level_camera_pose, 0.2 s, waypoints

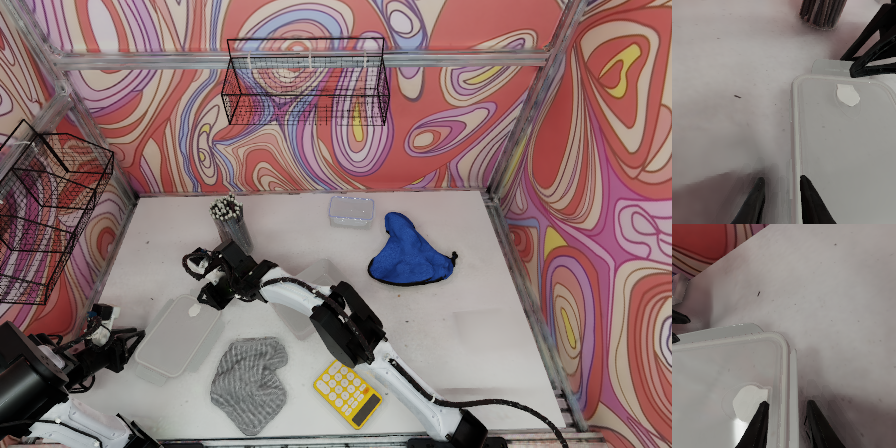R -342 873 481, -78 62 8, 35 33 87, 24. L -486 871 377, 40 53 75, 92 -16 -37, 23. Camera 905, -1 77 63, 100 1 0
R415718370422562508535533587024 L379718344540553575592484463023

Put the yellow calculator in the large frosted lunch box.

R415717370422562508535533588024 L379717344540553575591483463024
